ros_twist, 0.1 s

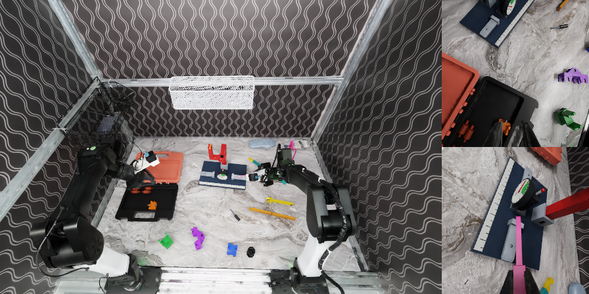R 409 -161 106, 32 74 -60, 80 13 59, 11. L 303 258 229, 19 -56 -80, -88 -46 11, 22. Camera -82 -44 870, 66 4 -75, 3 -100 -3

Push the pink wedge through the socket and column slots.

right_twist: {linear: {x: 0.109, y: -0.018, z: -0.064}, angular: {x: 0.27, y: 0.61, z: -0.20}}
right_gripper: {position: 0.000}
left_twist: {linear: {x: 0.000, y: 0.075, z: 0.009}, angular: {x: 0.04, y: -0.02, z: 0.23}}
left_gripper: {position: 0.022}
